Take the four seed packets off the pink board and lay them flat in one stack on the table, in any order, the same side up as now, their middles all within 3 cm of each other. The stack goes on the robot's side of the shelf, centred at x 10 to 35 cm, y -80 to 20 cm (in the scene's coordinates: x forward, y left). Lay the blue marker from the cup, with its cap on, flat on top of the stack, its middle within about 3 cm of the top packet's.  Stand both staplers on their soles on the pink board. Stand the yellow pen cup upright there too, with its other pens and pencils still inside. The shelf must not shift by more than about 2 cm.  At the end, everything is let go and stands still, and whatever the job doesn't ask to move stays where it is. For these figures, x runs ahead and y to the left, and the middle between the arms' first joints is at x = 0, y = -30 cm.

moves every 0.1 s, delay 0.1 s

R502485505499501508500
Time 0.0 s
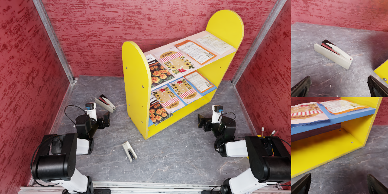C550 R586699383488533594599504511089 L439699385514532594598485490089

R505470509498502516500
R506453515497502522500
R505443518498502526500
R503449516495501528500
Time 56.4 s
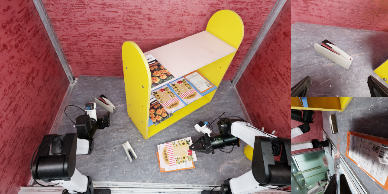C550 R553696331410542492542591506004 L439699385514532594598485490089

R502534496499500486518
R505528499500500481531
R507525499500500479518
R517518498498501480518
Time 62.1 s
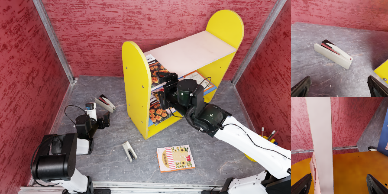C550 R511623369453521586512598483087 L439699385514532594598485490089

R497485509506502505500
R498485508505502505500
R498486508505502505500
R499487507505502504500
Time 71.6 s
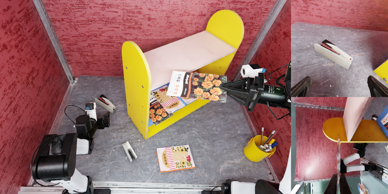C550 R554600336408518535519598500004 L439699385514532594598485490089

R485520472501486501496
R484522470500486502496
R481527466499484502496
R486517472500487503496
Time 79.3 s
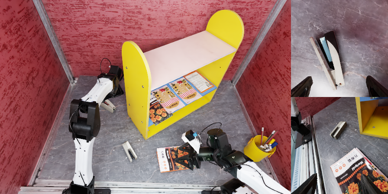C550 R537691324414548517536532588069 L447700412474590535586504551084

R492497505517496501500 L492507487493496504500
R493497505518496501500 L493506490494497504500
R493496504519495502500 L494505493496498503500
R492496503520494502500 L496504496497499503500
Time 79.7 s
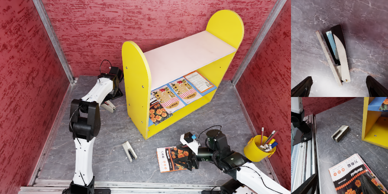C550 R535690324412545517529521593069 L445701410471591530584509553084

R494497504516496501500 L498502498
R496498504512498501500
R497499504509500501500
R498500504507501501500 L501498501
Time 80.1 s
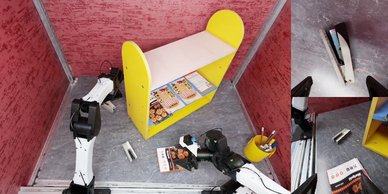C550 R534690324411543517525512596069 L444702409469591528583512554084

R498501504506501501500 L501498502
R499501504505501500500 L501499502
R499501504504501500500
R499500503503501500500
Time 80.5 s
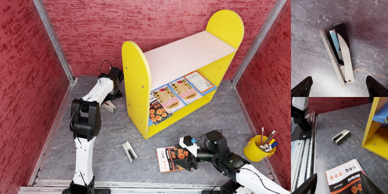C550 R533690324411542519525509596069 L444702409469591529583511554084

R500500502
hold
hold
hold
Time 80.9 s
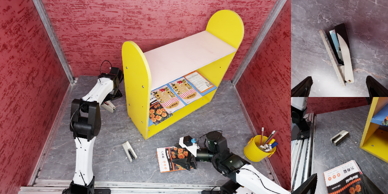C550 R533690325411541520525507596069 L444702409469591529583511554084

hold
L500514503
L498528506500499499500
L497536507
L496541504
L497538503
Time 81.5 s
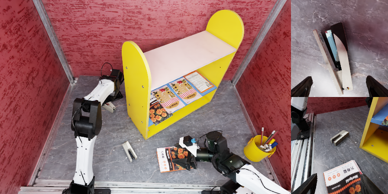C550 R533690325411541520525507596069 L445710411469591528583512554084

L496533504
L496521504502500499460
L496513503501500499460
L496507501501500499460
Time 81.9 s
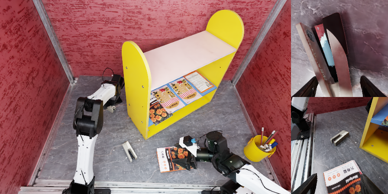C550 R533690325411541520525507596069 L444717412469591529583512554047

L497505500500500499460
L497506499500500499460
L497506499499500499461
L497506499499500499461
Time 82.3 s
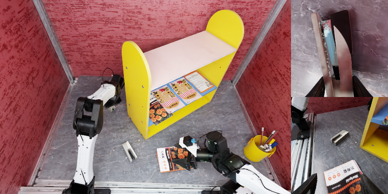C550 R533690324411542520525508596069 L444717412469590530583511554040

L497505498499500499461
L498492497
L499478496
L499465495
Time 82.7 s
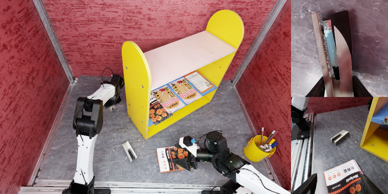C550 R533690324411542520525508596069 L444717413469590530583510554040

L500451496
L502453499
L503459503504500500490
L503469501504500501490
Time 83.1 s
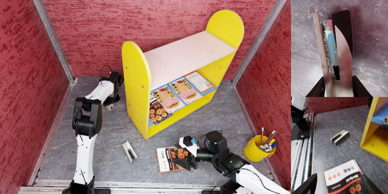C550 R533690324411542520525508596069 L443711411470592526583512554039

L503472501504500501490
L502471503505500501490
L503471504505501501490
L503471506506501501490
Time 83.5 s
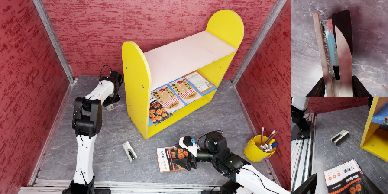C550 R533690324411542520525508596069 L443711410470592523583513554039

L502473507506500501490
L500478505505500501490
L499487503503500501490
L499497500
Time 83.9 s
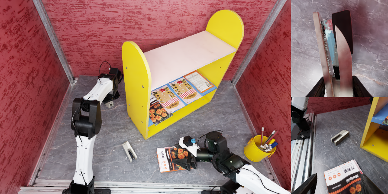C550 R533690324411542520525508596069 L443704412471591529583510555039

L499503499
L499505499
L500504500
L500504500
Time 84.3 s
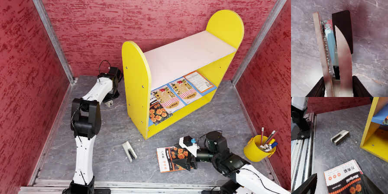C550 R533690324411542520525508596069 L443703412470591529583510555039

L500505500
L500505500
L500505500
L500504500
L500504500
L501502486500507497490
L502500471500515495490
L503496459500521492490
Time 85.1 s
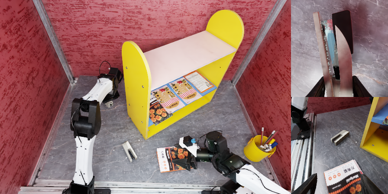C550 R533690324411542520525508596069 L443707406470592527585513550039

L508482462503525488490
L509476472507526486490
L509479472507527485490
L511487468505528486490
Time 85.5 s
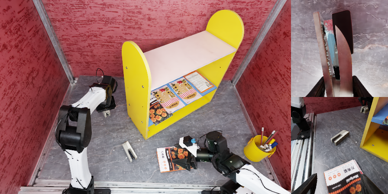C550 R533690324411542520525508596069 L442702391485594531595506530039

L513491465504528485490
L515491464503529485490
L515489464504529485490
L516488463504530484490
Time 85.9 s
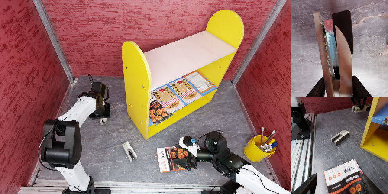C550 R533690324411542520525508596069 L443700378501595532600496507039

L516489461504530484490
R498498499507496501500 L517490459503531484490
R497496497514492501500 L518491455501531484490
R496494495520489502500 L520492453500531483490
